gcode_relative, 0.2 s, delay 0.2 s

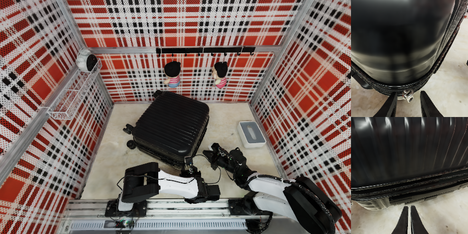R 248 -106 117, 64 71 -31, 75 -67 1, 6. L 176 -2 109, 88 12 -45, 15 -99 1, 31. Camera -121 55 878, 64 0 -77, -1 -100 -1

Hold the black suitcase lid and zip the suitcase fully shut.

T1 G91 G1 X-3.0 Y1.9 Z2.1 A-0.1 B-0.1 C-1.1 S9.7
T2 G91 G1 X-4.4 Y1.9 Z3.2 A0.4 B0.1 C0.2 S31.8
